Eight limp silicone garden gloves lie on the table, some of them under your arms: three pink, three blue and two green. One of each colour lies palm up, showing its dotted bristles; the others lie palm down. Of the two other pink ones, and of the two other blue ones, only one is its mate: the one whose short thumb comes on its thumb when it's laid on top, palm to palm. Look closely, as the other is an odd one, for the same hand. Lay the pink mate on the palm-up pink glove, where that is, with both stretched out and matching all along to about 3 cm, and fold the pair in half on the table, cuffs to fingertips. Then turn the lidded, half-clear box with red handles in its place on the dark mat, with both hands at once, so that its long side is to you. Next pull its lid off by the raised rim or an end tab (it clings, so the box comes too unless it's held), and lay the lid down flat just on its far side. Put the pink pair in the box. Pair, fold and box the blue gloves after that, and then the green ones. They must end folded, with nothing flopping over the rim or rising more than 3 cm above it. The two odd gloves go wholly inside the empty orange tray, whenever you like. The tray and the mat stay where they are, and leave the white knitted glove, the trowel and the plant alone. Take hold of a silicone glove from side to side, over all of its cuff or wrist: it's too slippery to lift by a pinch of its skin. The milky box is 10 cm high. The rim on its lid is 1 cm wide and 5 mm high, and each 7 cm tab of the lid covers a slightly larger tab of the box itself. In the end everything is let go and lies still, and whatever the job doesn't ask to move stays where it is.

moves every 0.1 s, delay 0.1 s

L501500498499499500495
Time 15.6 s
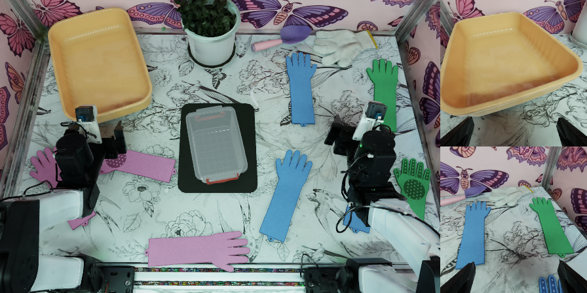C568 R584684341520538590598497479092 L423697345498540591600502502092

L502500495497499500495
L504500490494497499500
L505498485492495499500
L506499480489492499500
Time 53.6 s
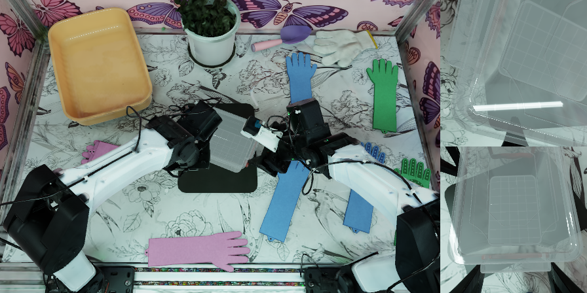C568 R522697328440576524537500593069 L483702320507598520600493499000

R499499500498474500490 L506487498505498503500
R499499499498474500490 L506488498505499503500
R499501497498476499490 L506487498505499503500
R499501496498478499490 L506487499505498503500
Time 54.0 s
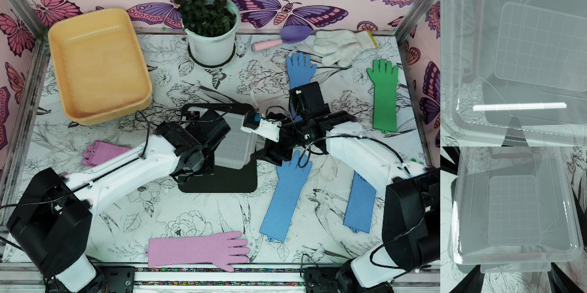C568 R522697332437576512518500598069 L484702317503598521600497499000

R500501493498483499490 L505487502504498502500
R501502492498486499490 L504488504504498501500
R502501493498488499490 L504489505504498500500
R502502492497490499490 L504490503504498500500
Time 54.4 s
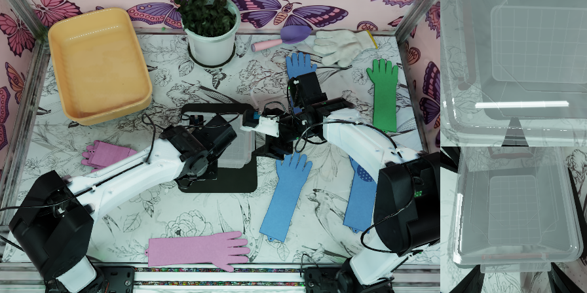C568 R521697334435576504505499600069 L486701314500598521600500499000

R502502491497492499490 L503490501505498500500
R502502491497494499490 L502490501505498500500
R502502491497495499490 L501490502504499500500
R502502491496496499490 L500490503504499499500
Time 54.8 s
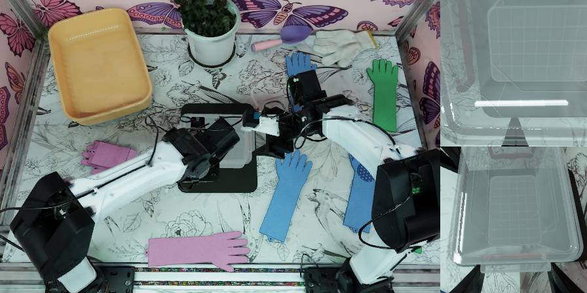C568 R521697334435576502502498600069 L486701313500598522600500500000

R502502491496496499490 L499490504504499499500
R502502492496497499490 L499490504504499499500
R501502492497498499490 L499490505504499499500
R501502492497499499490 L499490505504499499500
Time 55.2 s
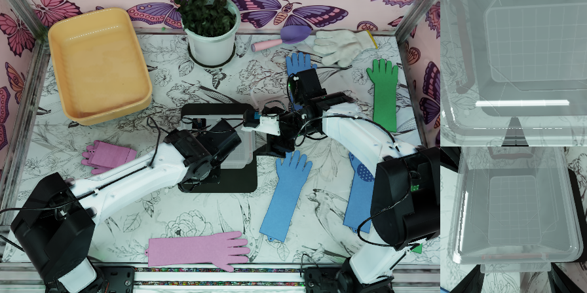C568 R521697334435576500500499600069 L487701312500598522600501499000

R501501494 L498491505504499499500
R500501495 L498492505503499500500
R500501495 L499494505
R500501496 L499497505
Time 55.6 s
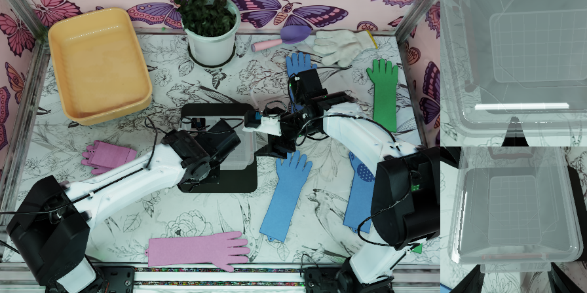C568 R522697333435576499499500600069 L487699312500597523600500499000

R500501496 L500497505
R500501496 L500497505
R500501496 L500497505
R500501497 L500497505
R500501497 L500497505
R500501497 L500498505
R500501497 L501498505
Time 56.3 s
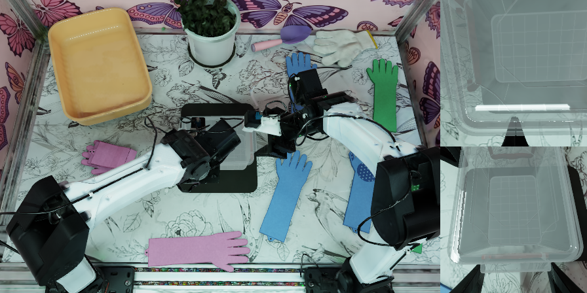C568 R522697333435576499500500600069 L486699312500597523600501499000

R500501497 L501499504
R500501497 L501499504
R500501497 L501500504
R500501497 L502500504
R500501497 L502500504
R500501497 L502500503
R500501497 L502500503
R500501497 L502500503
R500501497 L502500503
R500501497 L502500503
R500501497 L502500503
R500501498 L502500503
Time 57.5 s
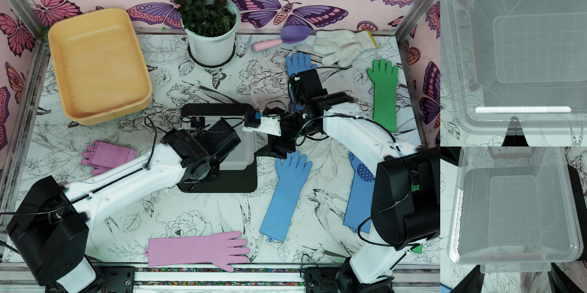C568 R522697333436576500500501600069 L486699313499597524600501499000

R500501498 L502500501
R500501498 L502499498
R500501498 L502498494
R500501498 L501496489501501499500
R500501498 L501492486502505499500
R500501498 L501487482502510499500
L501482482501517498500
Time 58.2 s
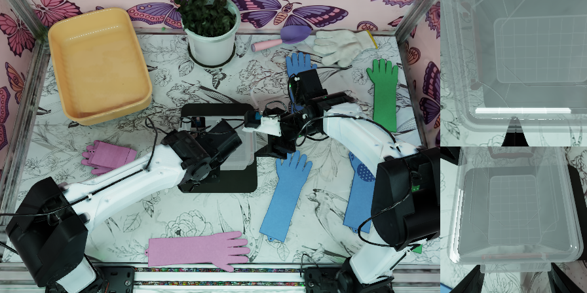C568 R522697333436577499500500600069 L487697312499597526600501499000

L500480483501522499500
L499483484500527500500
L498487483499529501500
R501501507499504501490 L495497476495532503500
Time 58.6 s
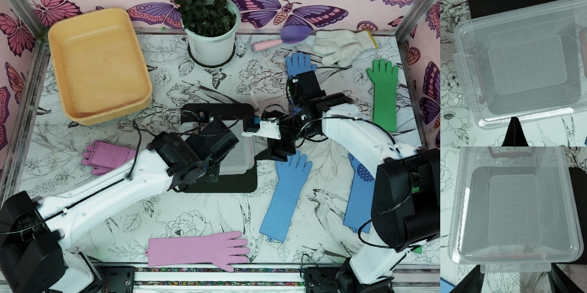C568 R521697330436577496494501600069 L488687316509592538598498481000

R503501511500505501490 L493505471492534505500
R503501511500505501490 L493511467490535505500
R503501511500505501490 L495514465489536504500
R502501510500505501490 L497515463489536502500
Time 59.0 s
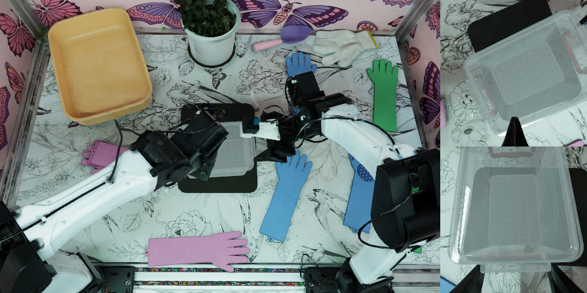C568 R521697330436577496495501600069 L486684317513590541592504461000

R501501509501503501490 L499515463489537501500
R501501509 L500514463488538500532
R501501508 L502514464488538499532
R501501508503501499490 L502514463488538499521
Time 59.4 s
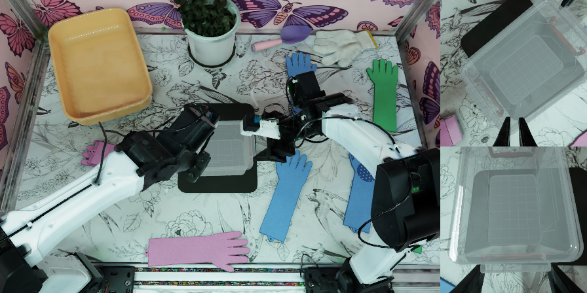C568 R521697330435576495497504600069 L484683317521590538579508439022

R501501507503500498490 L503514461488539498500
R501501506503500498490 L504513460488539497500
R501501506503500498490 L504513459488539497500
R502502505503500498490 L505512459488539496500
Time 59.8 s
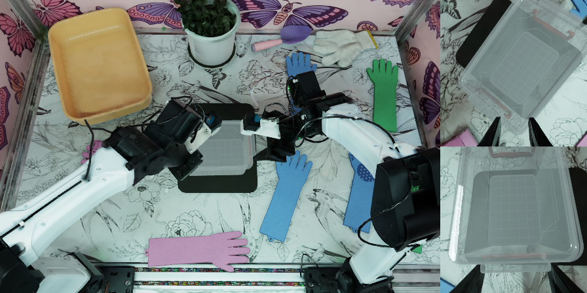C568 R521697330435575495498504600069 L482683318529590533558511419032

R501501505 L505512458487539496500
R501501505 L505511457487539495500
R501501505 L506511456486540495500
R501501503 L512510455485538495500
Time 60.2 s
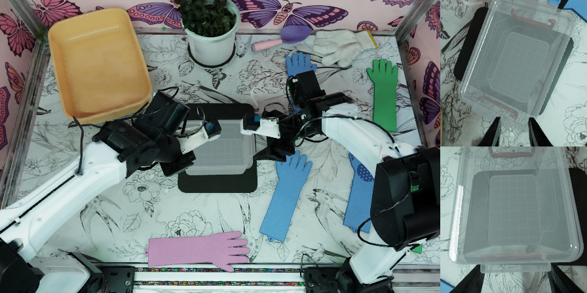C568 R521697331435576496498503600069 L481683319536590526534513407032

R501501502 L518509456484535495500
L532509456484530495500
L541510456483525495500
L548511457483519495500
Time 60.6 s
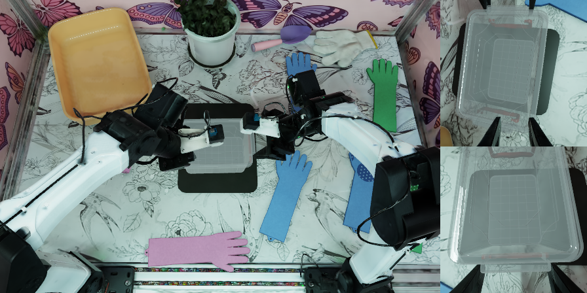C568 R521697332435576497498502600069 L484683319540590519515514402032

L552511457482515495500
L542511459483511496500
L536510466483508496500
L531510469483507497500
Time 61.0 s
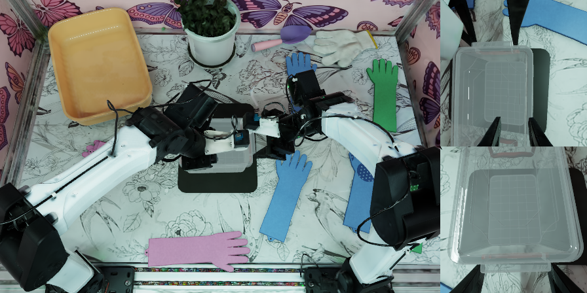C568 R521697332435576497498501600069 L498684318542589514506513401032

L529511471484507497500
L523512467484507498500
L518513466484507499500
L516512468484507499500
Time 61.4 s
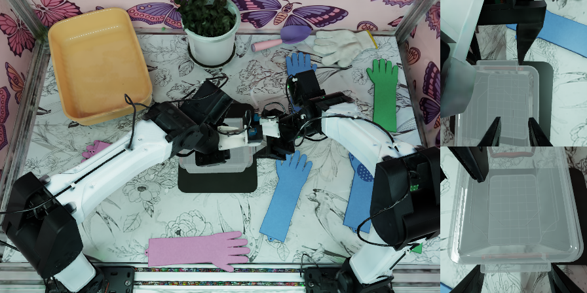C568 R521697332435576497497501600069 L504684321543589514507513401032

L514512469484507499500
L513514467484507499500
L511514466484508500500
L512514466484508500500
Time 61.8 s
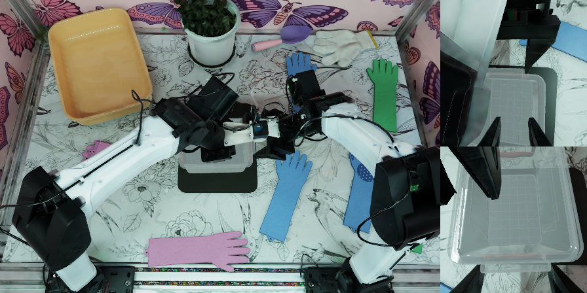C568 R521697332435576497497501600069 L507684323544589515507513401032

L513513466484508500500
L510514463484508500500
L507514461483508500500
L505514459483508500500
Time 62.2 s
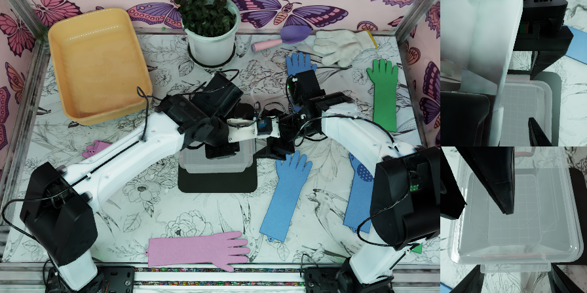C568 R521697332435576497497501600069 L509684325544588515508513401032

L505514460483508500500
L505514460483508500500
L505514460483508500500
L505512461484508500500
L503509467486506499500
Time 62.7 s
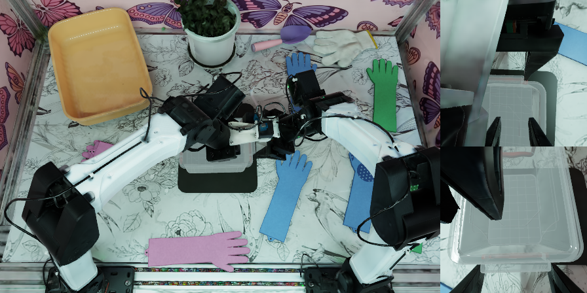C568 R521697332435576497497501600069 L510686321543590510504509400032

L502506475489505498500
L501505483491503498500
L501502488494502498500
L502500494497501498500
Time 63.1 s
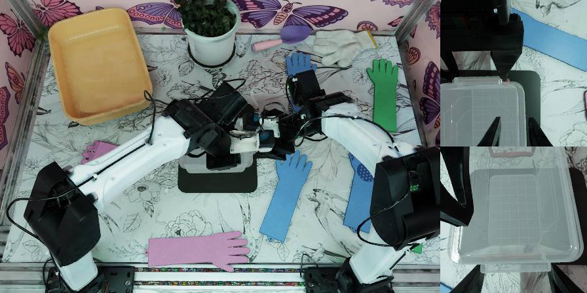C568 R521697332435576497497501600069 L510687316544590501501500400032

L501500497
hold
L501498501
L501498502
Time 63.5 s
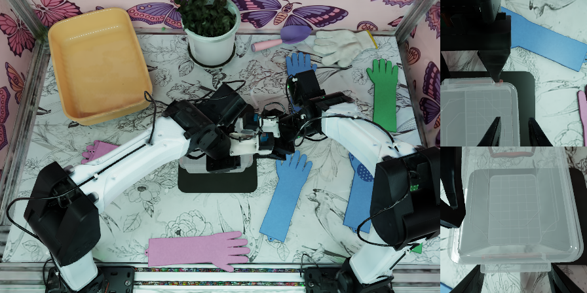C568 R521697332435576497497501600069 L510688314545590498501498400032

L501498502
L501498502
L501498502
L501498502
L501498502
L500498502
L500498502
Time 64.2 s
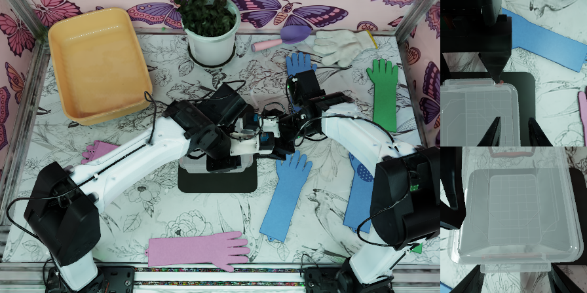C568 R521697332435576497497501600069 L510688315545589499501498400032

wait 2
L500503502
L500507502501498500500
L500511502
L499512502
L501509503
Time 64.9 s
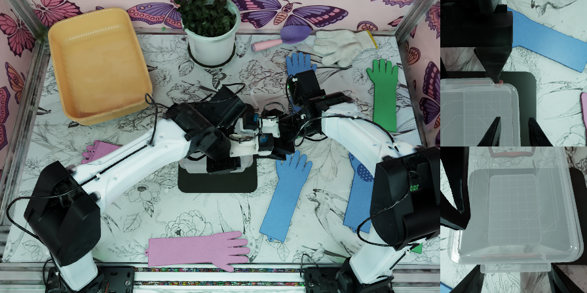C568 R521697332435576497497501600069 L510690314545589499502498400032

L501508503
L501507503
L500508502
L500509502
